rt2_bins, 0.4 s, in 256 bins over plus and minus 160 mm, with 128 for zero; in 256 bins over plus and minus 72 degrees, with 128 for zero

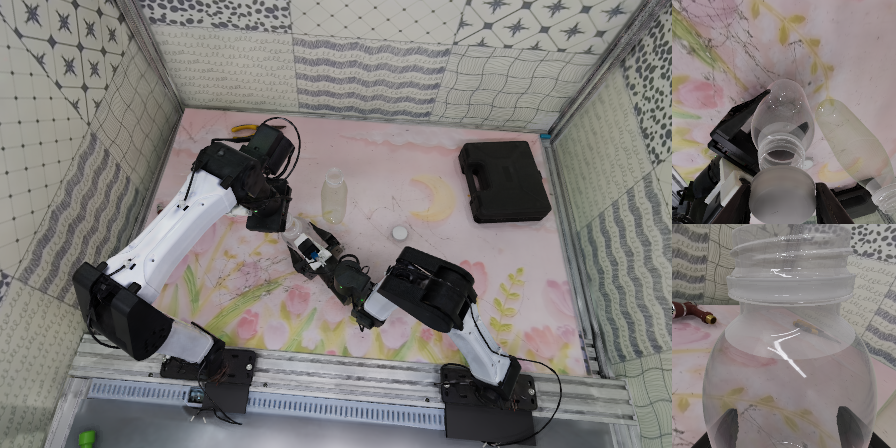R 293 132 87, 72 69 -2, 67 -69 28, 62. L 271 160 213, 17 -19 -97, 98 -4 18, 39. Camera -98 26 920, 46 3 -89, 8 -100 1

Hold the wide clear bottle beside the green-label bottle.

0 128 128 130 128 128 128 192 128 128 128 128 128 128 255
